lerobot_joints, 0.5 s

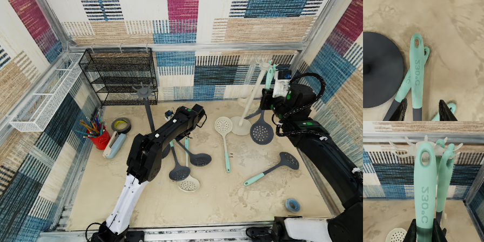R joints 2 79 70 -3 2 0, 461 -297 341, 97 -1 -24, -1 -100 0, 17. L joints -36 140 127 -71 -28 -76, 450 77 70, 34 33 -88, 66 -75 -2, 38. Camera -47 57 795, 63 -1 -78, -3 -100 -1
{"right_j1.pos": 2.5, "right_j2.pos": 78.8, "right_j3.pos": 69.5, "right_j4.pos": -3.0, "right_j5.pos": 2.4, "right_j6.pos": 0.3, "right_grip.pos": 18, "left_j1.pos": -36.2, "left_j2.pos": 139.6, "left_j3.pos": 126.7, "left_j4.pos": -70.8, "left_j5.pos": -28.3, "left_j6.pos": -76.1, "left_grip.pos": 41}

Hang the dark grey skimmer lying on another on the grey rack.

{"right_j1.pos": -1.3, "right_j2.pos": 82.1, "right_j3.pos": 68.6, "right_j4.pos": 3.6, "right_j5.pos": -9.1, "right_j6.pos": -1.8, "right_grip.pos": 0, "left_j1.pos": -33.3, "left_j2.pos": 139.0, "left_j3.pos": 120.0, "left_j4.pos": -63.0, "left_j5.pos": -24.8, "left_j6.pos": -72.6, "left_grip.pos": 42}
